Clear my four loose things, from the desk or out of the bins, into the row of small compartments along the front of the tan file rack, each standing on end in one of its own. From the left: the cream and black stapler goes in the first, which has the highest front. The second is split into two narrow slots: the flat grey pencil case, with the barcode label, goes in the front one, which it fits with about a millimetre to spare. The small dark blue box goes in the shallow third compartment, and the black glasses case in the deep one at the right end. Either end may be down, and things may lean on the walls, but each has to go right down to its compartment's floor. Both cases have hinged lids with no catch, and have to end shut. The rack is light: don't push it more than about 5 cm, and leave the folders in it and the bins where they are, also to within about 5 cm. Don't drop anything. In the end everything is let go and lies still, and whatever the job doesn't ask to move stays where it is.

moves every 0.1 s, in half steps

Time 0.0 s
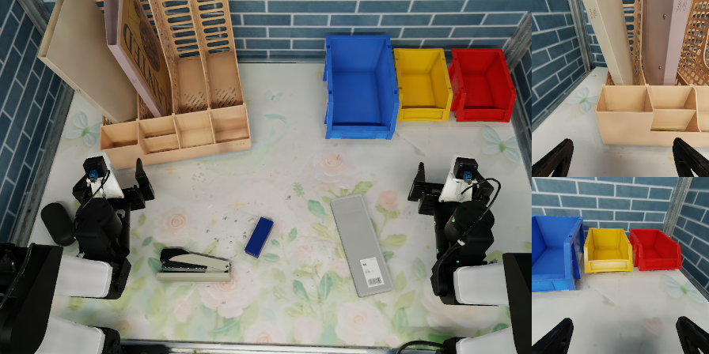C563 R584684350519519596598493482089 L417685356481517597598503519089

L497518488484498497500
L495536478468494492500
L490538468455492486500
L486538465447490481500
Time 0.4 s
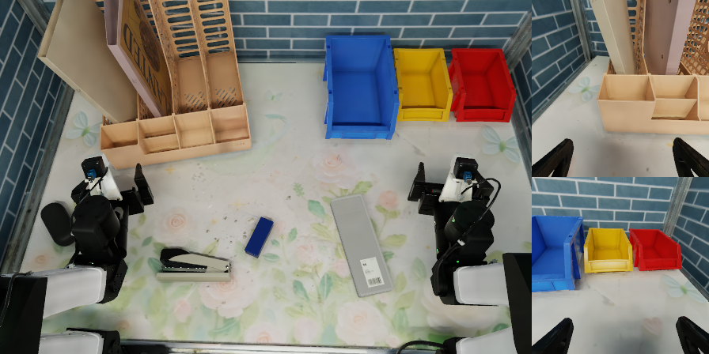C563 R584684350519519596598493482089 L417686354480526595598503520089

L474538463439488477500
L468542458433490475500
L456548452429490474500
L455550446429492474500
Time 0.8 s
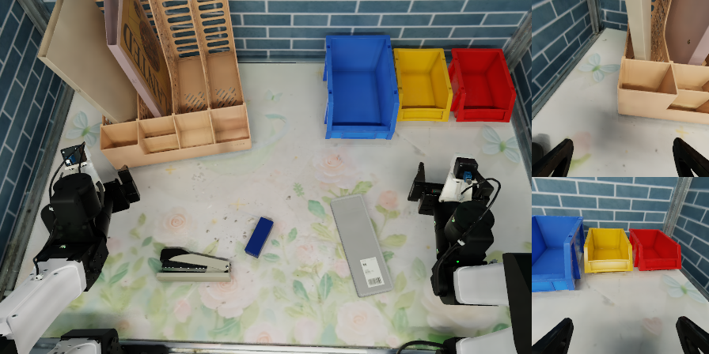C563 R584684350519519596598493482089 L411686351478548585596498526089

L447546445430490471500
L445536447434490471500
L437532451436490471500
L436532453438490471500
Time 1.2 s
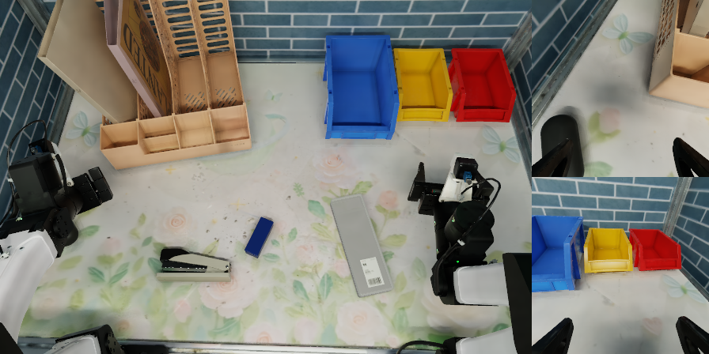C563 R584684350519519596598493482089 L399689346478573565593495537089

L464528460453496478500
L466524464455496478500
L460522464455496478500
L463514476465496484500
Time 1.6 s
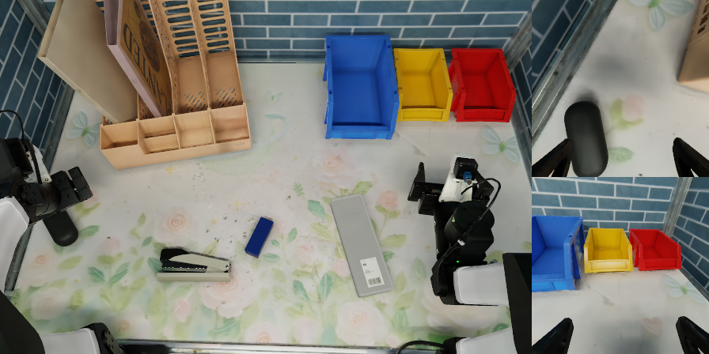C563 R584684350519519596598493482089 L390693342483588545590495543089

L461514474463492484500
L470516469463494484500
L471512477465494484500
L471514473463492484500
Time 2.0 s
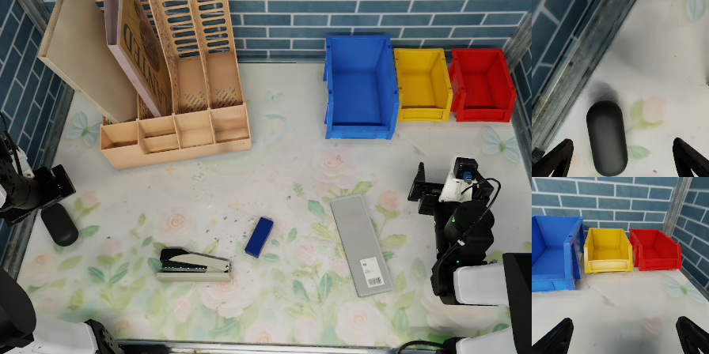C563 R584684350519519596598493482089 L381695340488595528586496550089

L481514471463492484500
L485512473465492484500
L490512470469492488500
L493510474473494489500
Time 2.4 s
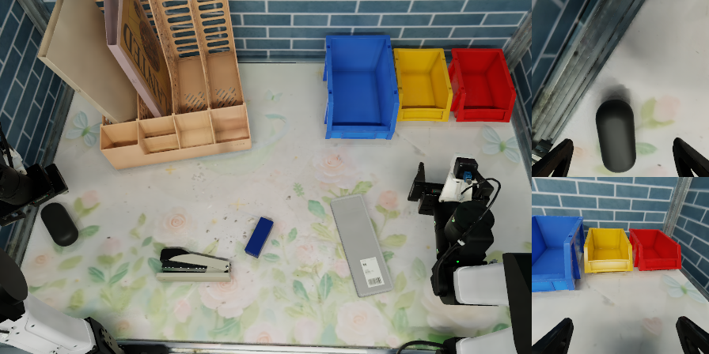C563 R584684350519519596598493482089 L379697339493599516585497553089

L495508480473494489500
L491508488475494489500
L490508491475492489500
L493508486478492491500
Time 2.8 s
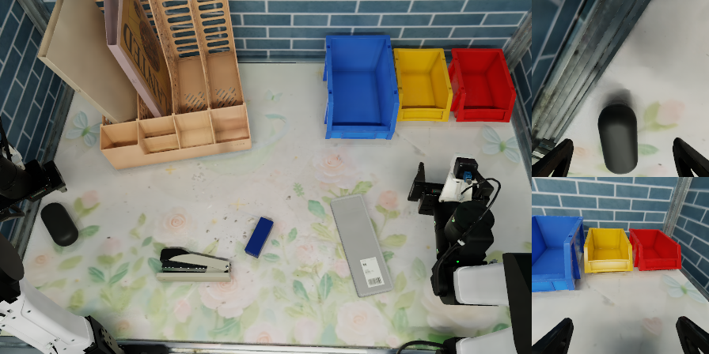C563 R584684350519519596598493482089 L377698341497600508584498554089

L499504480482492493500
L501502478484494495500
L501500480488494495500
L499498484490496497500
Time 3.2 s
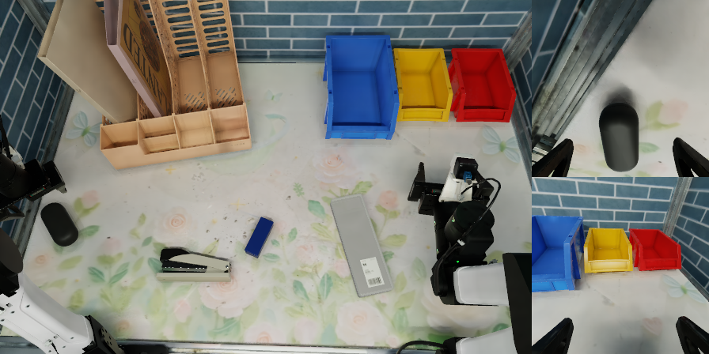C563 R584684350519519596598493482089 L377699340498600504584499555089

L499500484490496497500
L499500484492496496500
L499500488492496498500
L501500490494496498500
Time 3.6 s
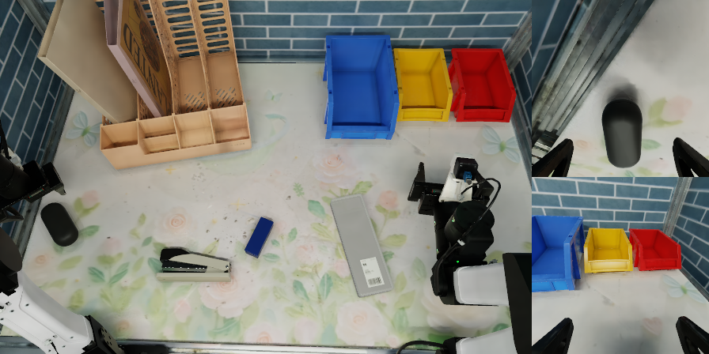C563 R584684350519519596598493482089 L377699339499600501583500556089

L502500496
hold
hold
hold
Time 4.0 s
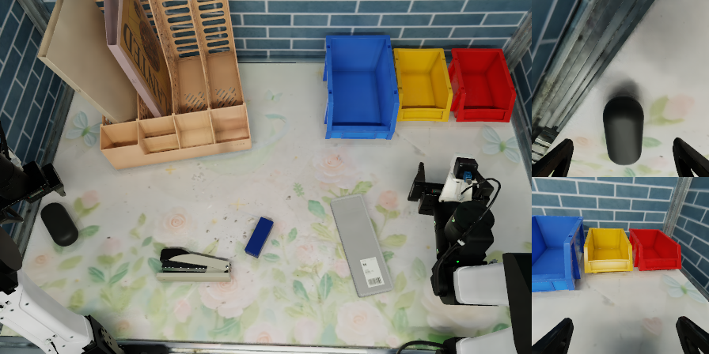C563 R584684350519519596598493482089 L377699338500600500582500557089

hold
L504506500504500502500
L510512497506496504500
L510528496506498504500
L510534494504498502500
L502528500506500504500
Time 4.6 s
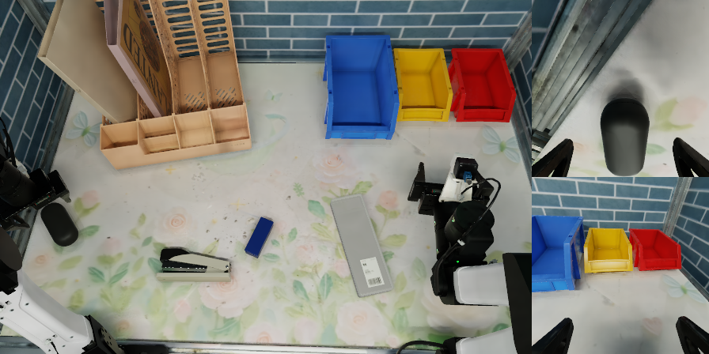C563 R584684350519519596598493482089 L378704336500600499581501559089

L500522506506500504500
L500522504
L502522500
L504526498
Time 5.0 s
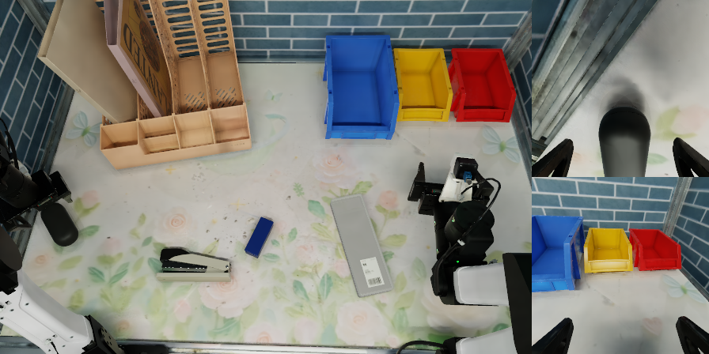C563 R584684350519519596598493482089 L377706337499600501581500559089

L504528496
L504528496498500498500
L504526496
L506522496
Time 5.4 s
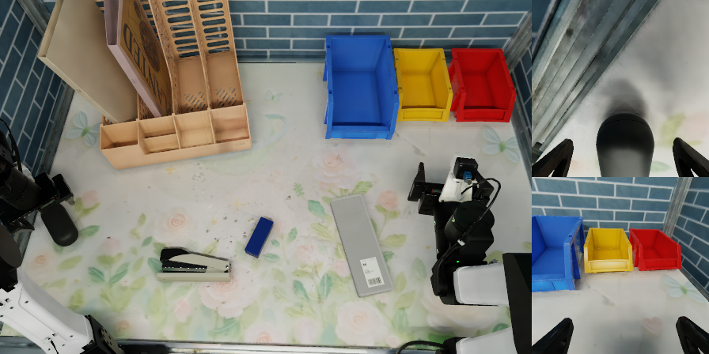C563 R584684350519519596598493482089 L377709337499600500581500559089

L506514496
L506510496
L508510496
L508510496
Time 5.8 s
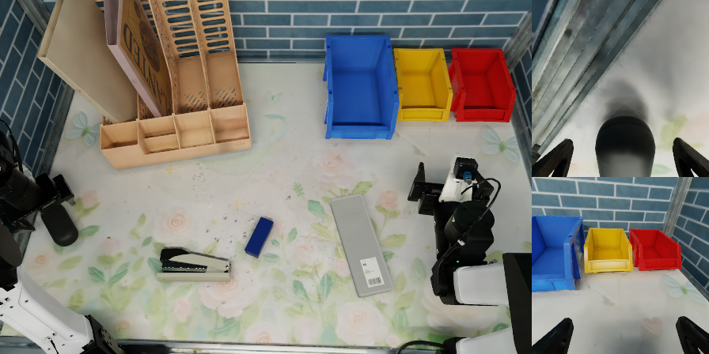C563 R584684350519519596598493482089 L377710337499600500581500559089

L506508496
L502504498
hold
hold
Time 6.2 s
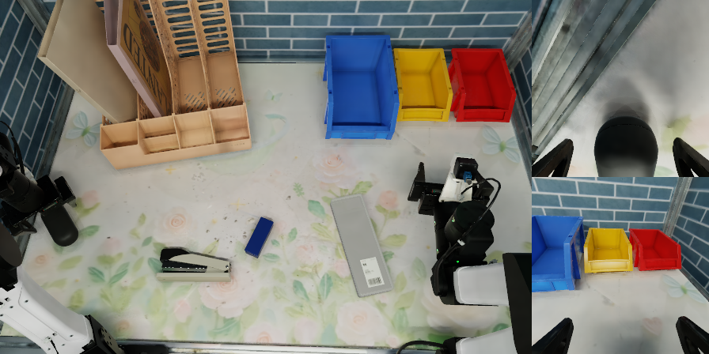C563 R584684350519519596598493482089 L378710336500600500581500559089

hold
L502500500500502500495
L502498500500502500495
L502498500500500500490
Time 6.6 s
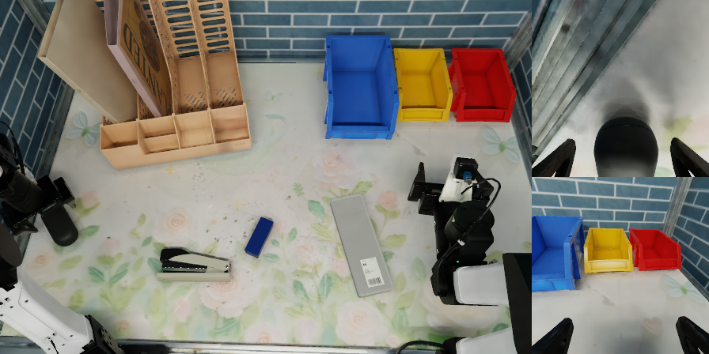C563 R584684350519519596598493482089 L378711336500600500581500559083

L500498500500500500490
L500498500500500500490
L500498500500500500490
L500498500500500500490
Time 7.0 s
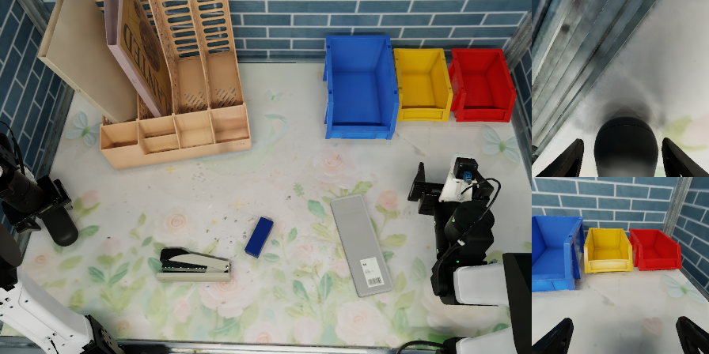C563 R584684350519519596598493482089 L378711336500600500581500559067

L500498500500500500490
L500498500500500500490
L500498500500500500490
L500498500500500500490
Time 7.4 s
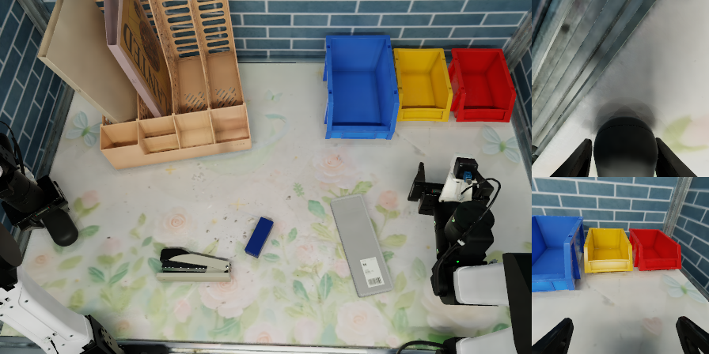C563 R584684350519519596598493482089 L378711336500600500581500559052

L500498500500500500490
L500498500500500500490
L500498500500500500490
L500498500500500500495
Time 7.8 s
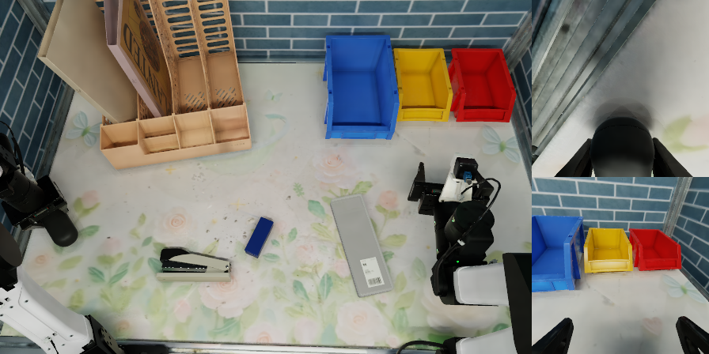C563 R584684350519519596598493482089 L378711336500600500581500559049

L500498500500500500495
L500498500500500500495
L500498500500500500505
L506468510516506505500
L511438519533510510500
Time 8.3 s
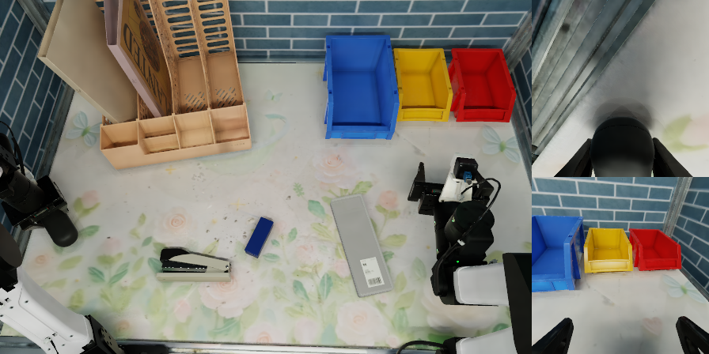C563 R584684350519519596598493482089 L378710336499600501581500559049

L525410527547512518500
L534392538557514523500
L550396546559512525500
L561406549557510525500
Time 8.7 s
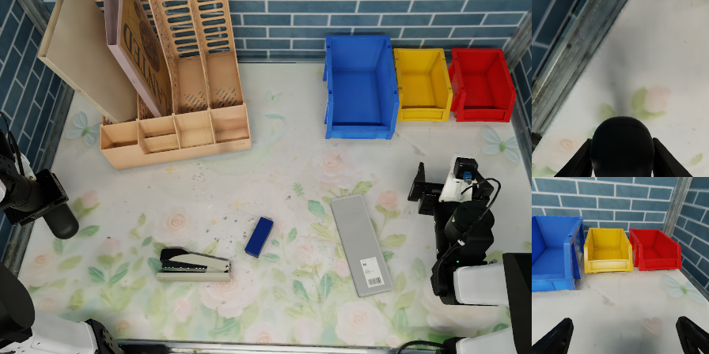C563 R584684350519519596598493482089 L386694338489596525585496552049

L573418552557506523500
L579420556557504525500
L573428554555500523500
L563432555553496519500
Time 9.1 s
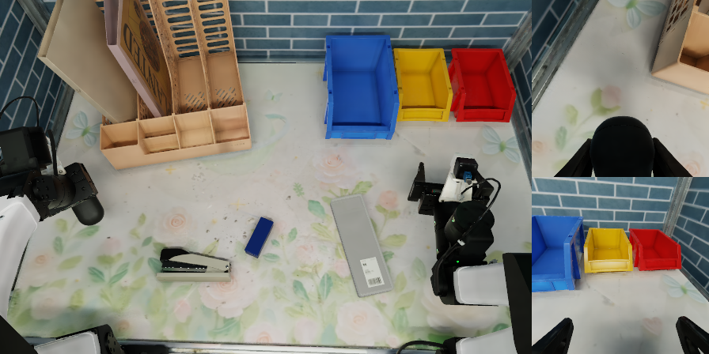C563 R584684350519519596598493482089 L402685343484587547590493543049

L551438554551492517500
L551444554549492516500
L557444553549494516500
L561442553549494516500
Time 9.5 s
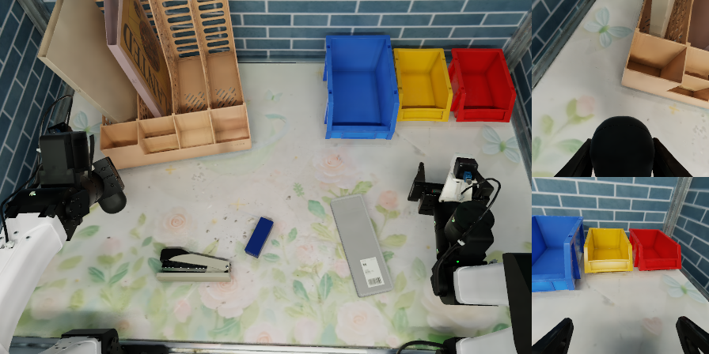C563 R584684350519519596598493482089 L414681347480577561592494539049

L536448546543492512500
L536446544543492510500
L542446546545492510500
L560444547547496510500
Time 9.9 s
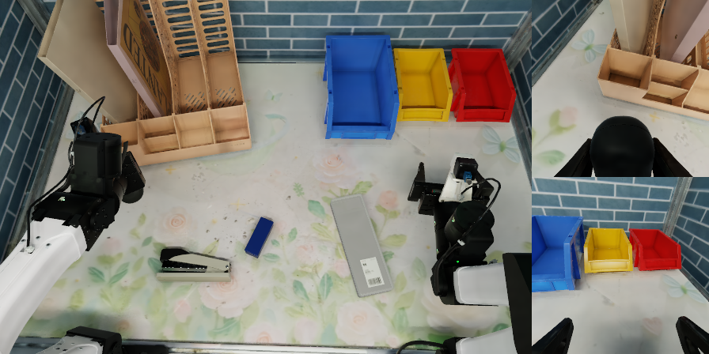C563 R584684350519519596598493482089 L424677351477567570593494536049

L550450544542496506500
L546454542540496506500
L552458541540496508500
L568458543543500510500
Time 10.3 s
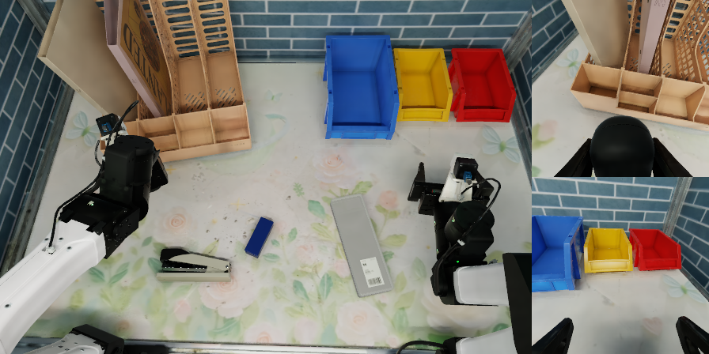C563 R584684350519519596598493482089 L434674355478556579595495530049

L558460537538500506500
L554458537538498504500
L558456539540500506500
L572460540542502508500
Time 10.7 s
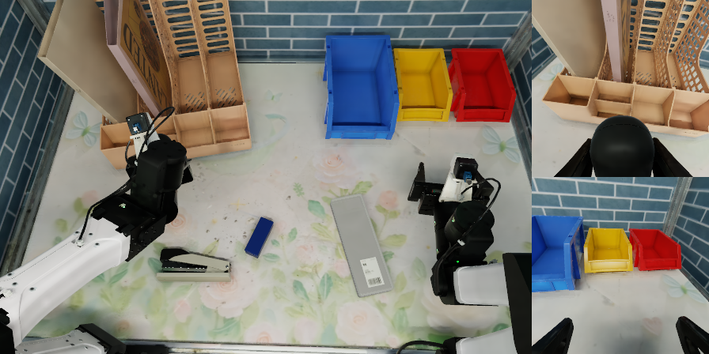C563 R584684350519519596598493482089 L444673358479547585596495527049

L558464531536502506500
L554460531538500506500
L558456533542500506500
L564458535542502506500
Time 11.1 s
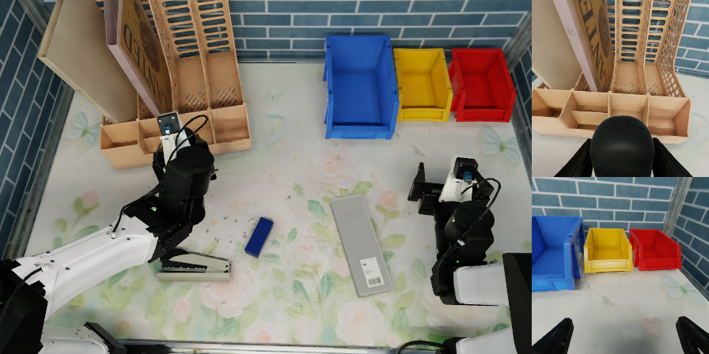C563 R584684350519519596598493482089 L456673362482535592598499520049

L574464534544506508500
L568458533546504508500
L556456529544502504500
L545456528538500500500
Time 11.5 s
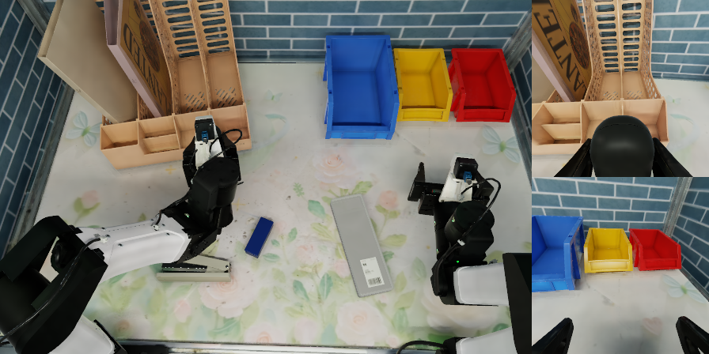C563 R584684350519519596598493482089 L467675366485522596599506514049

L535454528532498494500
L531454528528498493500
L529458527524498491500
L527462521520498491500
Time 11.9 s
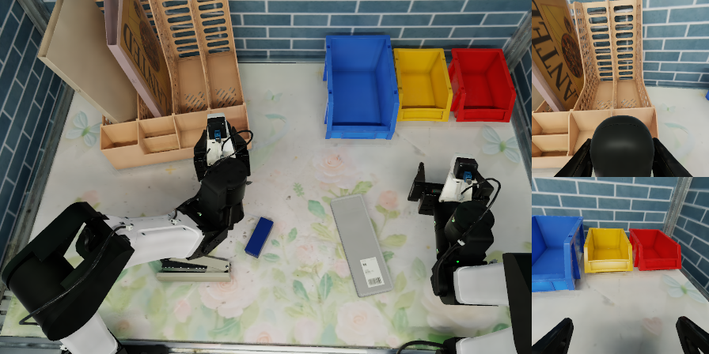C563 R584684350519519596598493482089 L472675369486516598599506514049

L523468519518498491500
L521470517516498493500
L521474515516498493500
L521476515516498493500
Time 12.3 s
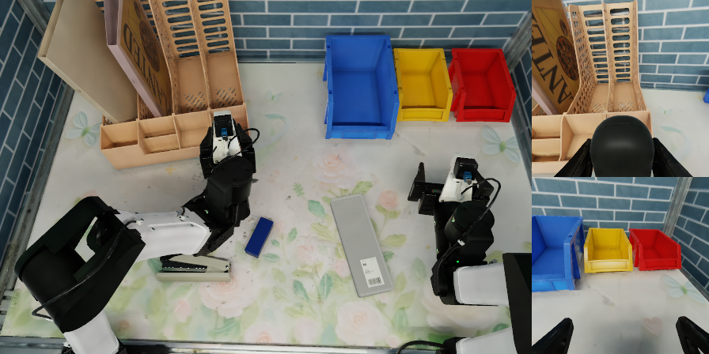C563 R584684350519519596598493482089 L474675371486514598599506514049

L519474513516500493500
L513472511514500493500
L508468510514498491500
L508468510514498491500
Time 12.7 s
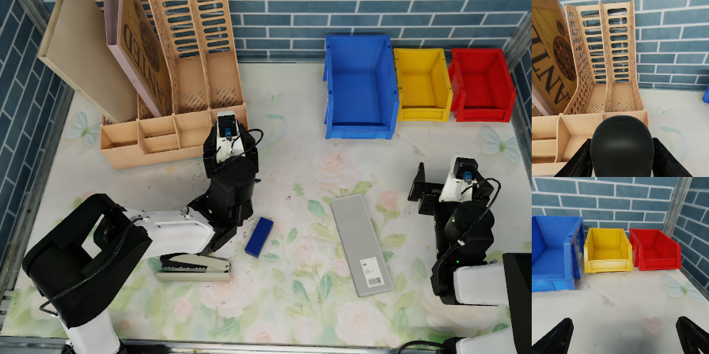C563 R584684350519519596598493482089 L475675371486513598599507513049

L508468508514498491500
L506472508514498491500
L506476506512498491500
L504482504508500494500
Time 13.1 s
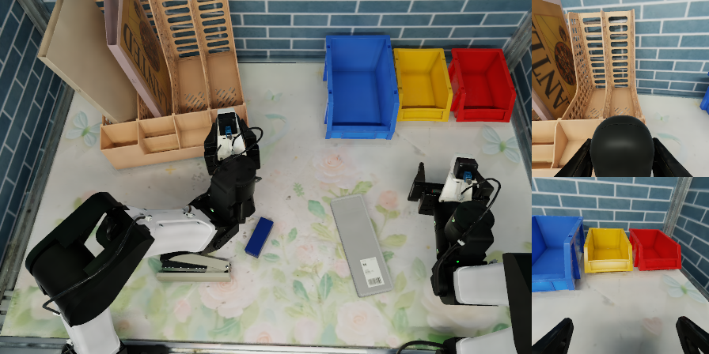C563 R584684350519519596598493482089 L476673372486510598599504514049

L502486502506500496500
L502492500
L500496500
hold
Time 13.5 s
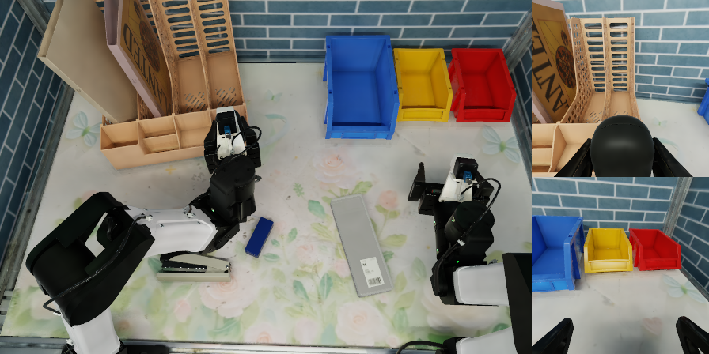C563 R584684350519519596598493482089 L476671372486508599599502514049

hold
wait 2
L497518526494502500500
L495532552490506501500
L499534550490506501500
